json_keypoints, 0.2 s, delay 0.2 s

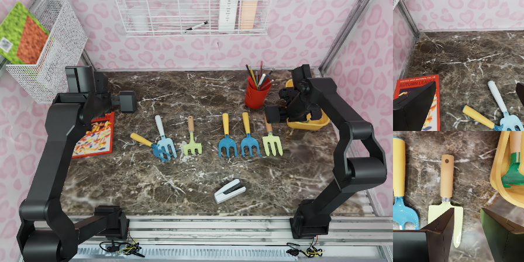R 363 -296 106, 22 1 -98, 7 -100 0, 28. L 347 300 272, 76 0 -65, -1 -100 -2, 85. Camera -105 23 813, 52 2 -86, 0 -100 -2
{"right": {"points": [337.5, -297.8, 223.3, 361.6, -272.5, 106.0, 364.9, -320.5, 106.2]}, "left": {"points": [255.9, 299.8, 350.8, 346.0, 247.1, 271.5, 347.3, 352.5, 273.1]}}

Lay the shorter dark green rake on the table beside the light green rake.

{"right": {"points": [414.8, -376.2, 218.6, 433.4, -349.9, 100.4, 439.6, -398.4, 100.7]}}
